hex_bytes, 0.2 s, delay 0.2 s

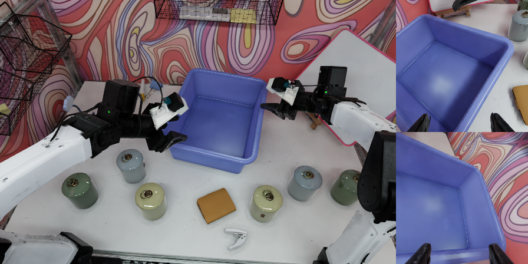R 219 531 581, -72 38 59, 36 -52 78, 56. L -50 510 437, 75 52 41, 35 21 -91, 57. Camera 736, 0 77 64, 100 0 0

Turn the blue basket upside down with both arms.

7B07CB7D87CA8D16726737FF6B685B7F48E2978668
